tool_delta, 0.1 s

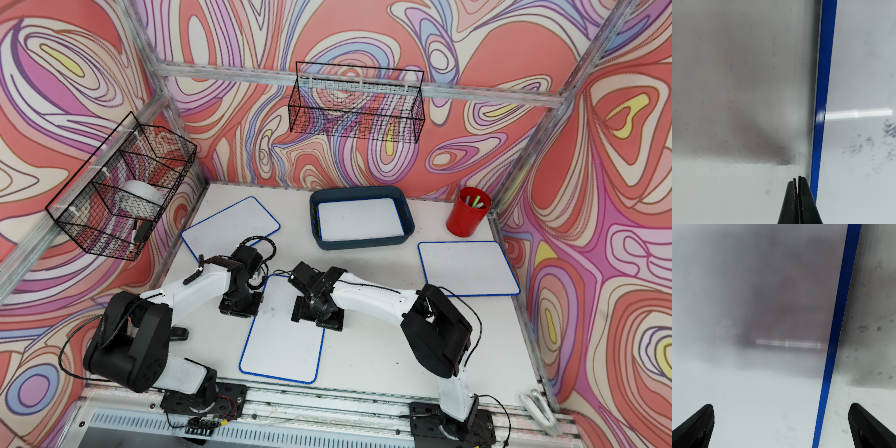R -36 841 324, -18 98 3, 97 18 -14, 90. L -228 851 348, 0 100 0, 99 0 -15, 0. Camera 881, 2 78 63, 100 -3 0

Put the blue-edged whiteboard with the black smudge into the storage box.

R498506502497498500501 L500500500500500500500
